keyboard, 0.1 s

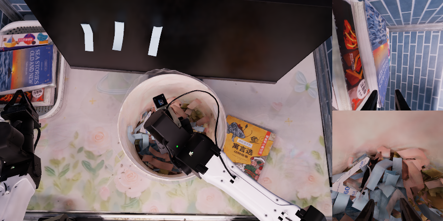R 5 781 149, -18 88 44, 92 -1 40, 36. L -422 761 236, -26 28 92, -3 -96 28, 23. Camera 938, 0 97 25, 100 0 0

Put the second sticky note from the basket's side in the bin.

R> r2 x1
